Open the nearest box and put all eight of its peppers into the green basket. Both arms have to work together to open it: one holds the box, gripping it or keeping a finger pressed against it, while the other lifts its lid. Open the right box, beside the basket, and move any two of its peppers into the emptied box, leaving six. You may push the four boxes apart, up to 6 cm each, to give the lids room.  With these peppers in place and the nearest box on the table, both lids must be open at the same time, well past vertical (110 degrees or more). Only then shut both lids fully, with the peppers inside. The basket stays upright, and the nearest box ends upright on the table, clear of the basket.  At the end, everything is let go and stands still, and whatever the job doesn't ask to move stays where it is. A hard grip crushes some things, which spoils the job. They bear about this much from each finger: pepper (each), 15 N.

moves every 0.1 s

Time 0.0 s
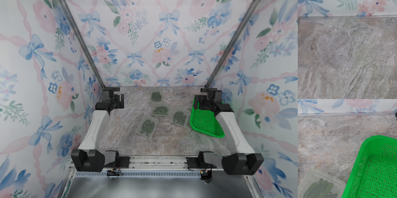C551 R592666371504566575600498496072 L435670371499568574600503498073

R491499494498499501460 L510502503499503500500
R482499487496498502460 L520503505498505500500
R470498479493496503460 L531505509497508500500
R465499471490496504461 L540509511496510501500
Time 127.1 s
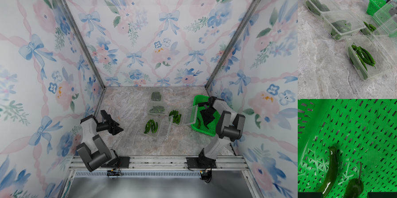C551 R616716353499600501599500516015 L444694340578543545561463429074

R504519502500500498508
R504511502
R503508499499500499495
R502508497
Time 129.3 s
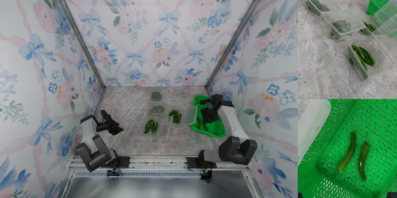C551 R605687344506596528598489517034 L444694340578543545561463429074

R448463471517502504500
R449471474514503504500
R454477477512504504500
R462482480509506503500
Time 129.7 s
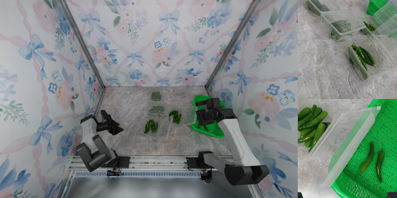C551 R588676339501589546597488519034 L444694340578543545561463429074

R464487482503507504500
R463488483499507504500
R464486485497507504500
R462484489498507505500
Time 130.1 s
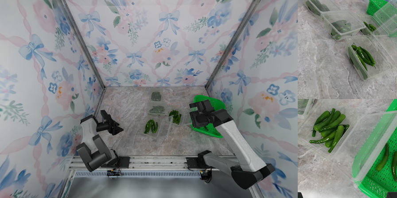C551 R575673335499588547598491520034 L444694340578543545561463429074

R462485490498507505500
R463487490497507504500
R461489491497506504500
R460490493498506504500
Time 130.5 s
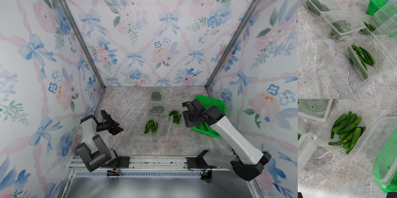C551 R561670333496589545598495520034 L444694340578543545561463429074

R461491494498506505500
R460492495498506505500
R459493495498505505500
R459494495498504505500
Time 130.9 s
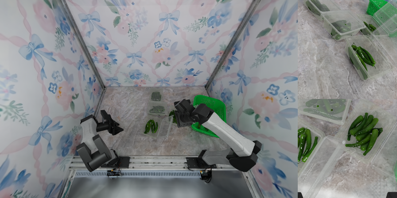C551 R548669333493590543598499519034 L444694340578543545561463429074

R459496495498504505500
R460497496498504505500
R459499497497504503500
R457501497496503501500
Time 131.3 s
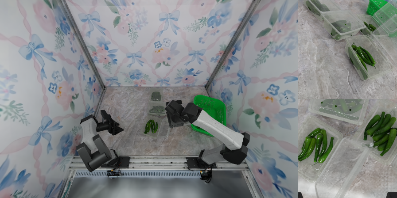C551 R534670332491591541598501518034 L444694340578543545561463429074

R457506498495503500500
R460510496494502498500
R464515495493502497500
R466516494493502497500
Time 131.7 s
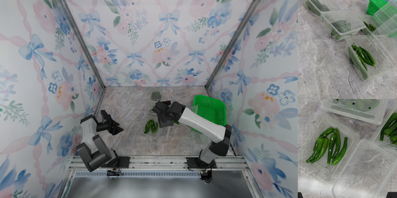C551 R521675333494593536598499518034 L444694340578543545561463429074

R476511493495502498500
R480509493495501499500
R482506493495501500500
R480506494495501500500
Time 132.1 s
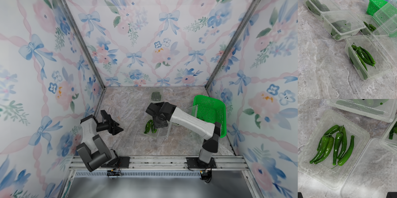C551 R515679333497594533598497517034 L444694340578543545561463429074

R481507492495501500500
R484507491495500499500
R487505491495500500500
R488502492496500500500
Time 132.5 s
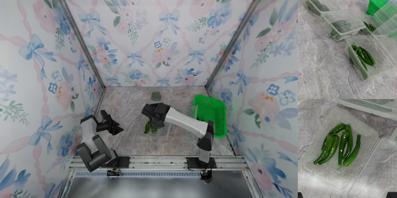C551 R510683333499595531598496518034 L444694340578543545561463429074

R489502492496500500500
R489502492496500500500
R490503492496500500500
R492502492496500500500
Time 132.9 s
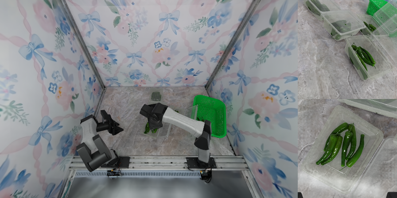C551 R508684333499596529598495518034 L444694340578543545561463429074

R494500492496500500500
R495499492497500501500
R496498492497500501500
R496498492
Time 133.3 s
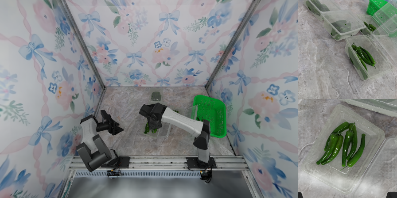C551 R508685333500596528598495518034 L444694340578543545561463429074

R496498492
R497498494
R498499496
hold
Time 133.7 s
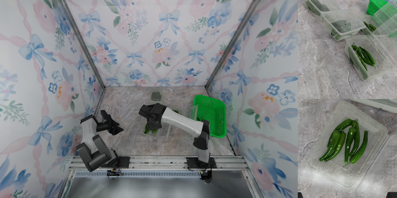C551 R507684331499596527598497518034 L444694340578543545561463429074

hold
hold
hold
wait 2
R499507506500504501495
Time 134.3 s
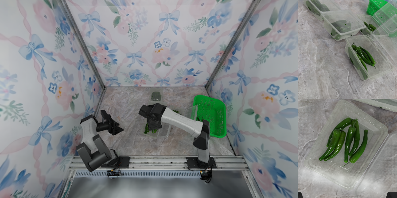C551 R507684331499597526598496518033 L444694340578543545561463429074

R499514511499507502495
R498523518498511504495
R498531523497514505495
R497534528498516505495
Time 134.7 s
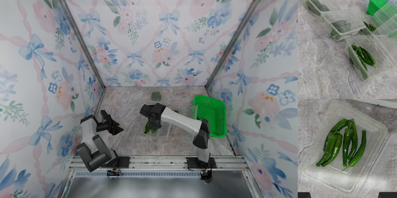C551 R508690335500597524600498508021 L444694340578543545561463429074

R493533528499516506495
R492524520500511506500
R492521517500509506500
R493518516500508505500
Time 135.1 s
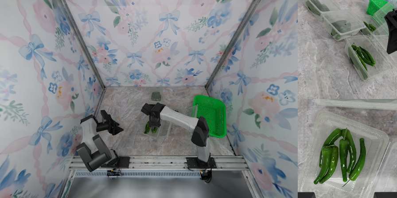C551 R507697340499597523600502497021 L444694340578543545561463429074

R495518516500508505500
R497519515499507503500
R499517512499506503500
R498515511499505502500
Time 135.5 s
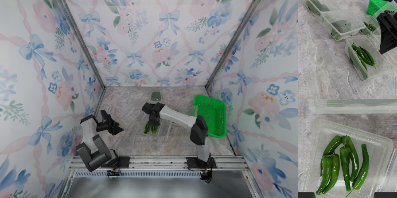C551 R506701344498597522599504490021 L444694340578543545561463429074

R499513510500505502500
R499513509500504502500
R500513509499504502500
R501513509499504502500
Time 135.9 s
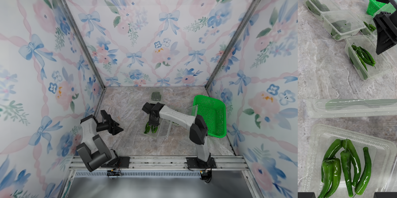C551 R505703346497597522599506487021 L444694340578543545561463429074

R502511507499504501500
R502509505
R502507503
R502506503
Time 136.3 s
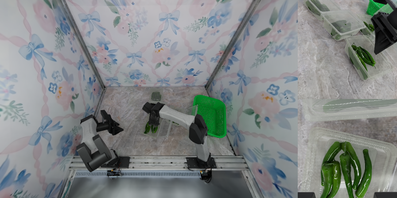C551 R506704346497598522599506485021 L444694340578543545561463429074

R502506503
R502506503
R502506502
R502505502
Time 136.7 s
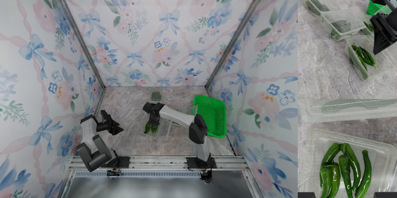C551 R506705347497598521599506484021 L444694340578543545561463429074

R501502501
hold
hold
hold
R499509502
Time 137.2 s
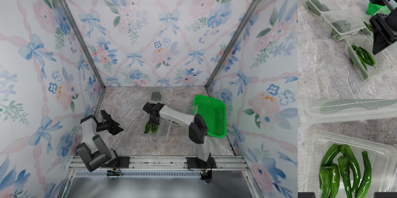C551 R506706347497598522599507484021 L444694340578543545561463429074

R499518503
R498526505
R498529507
R496524508
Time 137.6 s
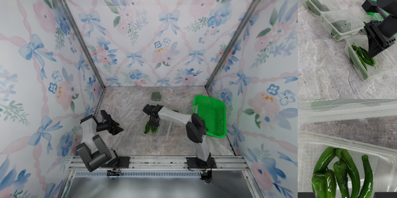C551 R507714348499598520598505483021 L444694340578543545561463429074

R495519508
R495515507502499502500
R495515507502498502500
R496510505
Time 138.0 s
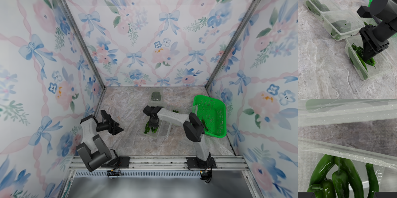C551 R506719349498598521598506483021 L444694340578543545561463429074

R498506504
R498505503501499500495
R499505503501499500495
R500505503501499500495
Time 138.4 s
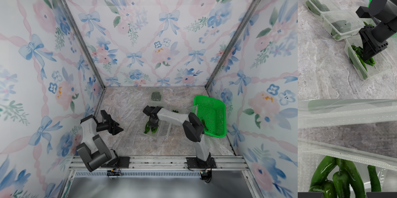C551 R505720350497598521598507483013 L444694340578543545561463429074

R500503502
hold
hold
hold
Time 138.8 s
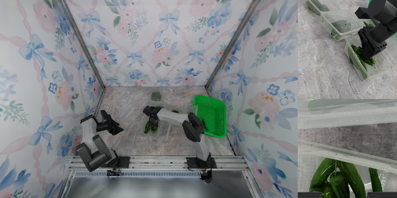C551 R505720350496598522598507484014 L444694340578543545561463429074

hold
hold
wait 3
R500499500500500500495
R500499500500500500495
